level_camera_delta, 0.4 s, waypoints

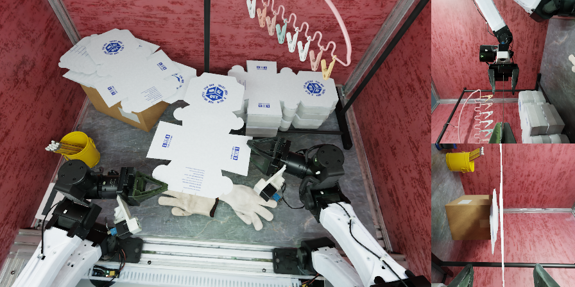R 99 574 317, -93 -1 37, 1 -100 -1, 53. L -121 574 212, 100 0 0, 0 100 1, 2. Camera 853, 1 86 50, 100 -1 0

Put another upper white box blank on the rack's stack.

R500502501500501500502 L499499499501500500498
